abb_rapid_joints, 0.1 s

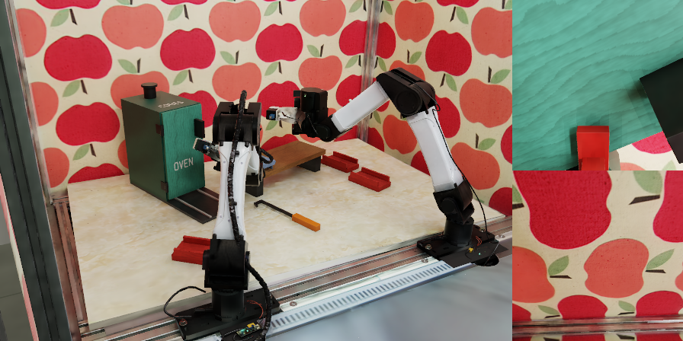R joints 25 119 77 43 46 -90, 559 -178 222, 93 -37 0, 0 0 100, 91. L joints -30 127 69 58 -49 -62, 534 137 143, 95 32 -1, 16 -45 88, 10. Camera -699 577 632, 83 -40 -40, -43 -90 0
T_ROB_R: MoveAbsJ [24.7,119.3,76.5,43.3,45.9,-90.1], vmax, fine, tool0;
T_ROB_R: g_MoveTo 90.7;
T_ROB_L: MoveAbsJ [-30.4,127.4,69.2,58.3,-49.0,-61.9], vmax, fine, tool0;
T_ROB_L: g_MoveTo 10.0;

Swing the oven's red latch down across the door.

T_ROB_R: g_MoveTo 91.6;
T_ROB_L: MoveAbsJ [-30.3,127.4,68.2,59.3,-49.3,-76.1], vmax, fine, tool0;
T_ROB_L: g_MoveTo 0.5;
